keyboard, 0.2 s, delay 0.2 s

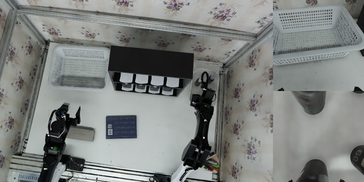R 377 1431 284, 9 91 40, 98 0 -21, 49. L -328 1286 208, 18 42 89, 98 0 -20, 74. Camera 1481, 1 97 23, 100 -1 0

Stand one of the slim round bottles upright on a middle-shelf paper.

R> x1 L> x1
